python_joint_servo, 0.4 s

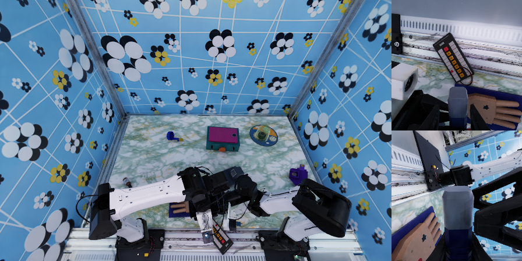R joints 52 88 18 57 -55 -85, 94 28 134, -28 95 -13, 22 20 95, 25. L joints -71 83 74 -70 15 100, 53 23 168, -20 -24 -95, -16 97 -21, 37. Camera -119 67 883, 64 0 -77, 1 -100 0
right.servo_j([0.901, 1.529, 0.310, 0.994, -0.954, -1.489])
right.gripper.move(0.025)
left.servo_j([-1.235, 1.450, 1.294, -1.227, 0.259, 1.744])
left.gripper.move(0.037)

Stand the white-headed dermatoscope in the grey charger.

right.servo_j([0.725, 1.480, 0.370, 0.771, -1.116, -1.579])
right.gripper.move(0.000)
left.servo_j([-1.205, 1.441, 1.380, -1.339, 0.268, 1.774])
left.gripper.move(0.038)
